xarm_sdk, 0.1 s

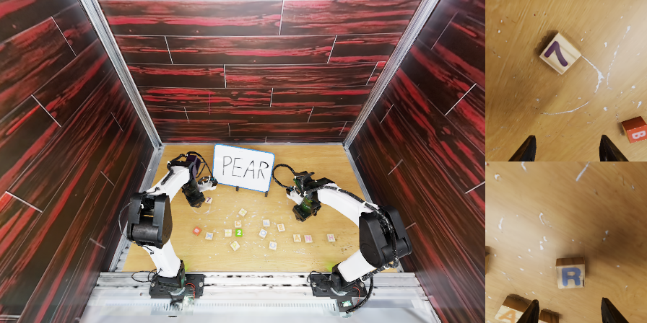R 259 -210 54, 2 0 -100, 56 -83 2, 51. L 318 270 74, -1 1 -100, -84 -55 0, 52. Camera -112 55 891, 63 0 -78, 0 -100 0
right.set_servo_cartesian([258.6, -209.7, 54.2, 179.0, -1.1, 33.8])
right.set_gripper_position(459)
left.set_servo_cartesian([318.1, 270.2, 74.3, 179.9, 0.6, -56.9])
left.set_gripper_position(469)

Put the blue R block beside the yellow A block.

right.set_servo_cartesian([264.2, -208.6, 53.1, 179.9, 0.3, 36.9])
right.set_gripper_position(469)
left.set_gripper_position(466)
